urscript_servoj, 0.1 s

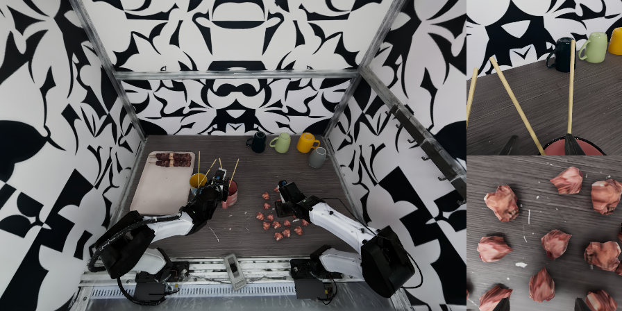R joints 28 70 36 -33 7 15, 240 -201 56, 41 7 -91, 20 -98 1, 54. L joints -45 82 30 40 -26 0, 331 68 166, 92 -34 -22, -36 -93 -10, 40. Camera -128 41 909, 62 -2 -78, -2 -100 1
servoj([0.4893, 1.2188, 0.6251, -0.5774, 0.1308, 0.2615]) # right
rq_move(110) # right
servoj([-0.7924, 1.4332, 0.5197, 0.6965, -0.4565, 0.0051]) # left
rq_move(146) # left

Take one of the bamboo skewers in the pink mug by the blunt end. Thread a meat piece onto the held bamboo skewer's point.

servoj([0.4857, 1.2154, 0.6300, -0.5854, 0.1184, 0.2583]) # right
rq_move(113) # right
servoj([-0.8114, 1.4606, 0.5435, 0.7506, -0.4419, 0.0372]) # left
rq_move(147) # left
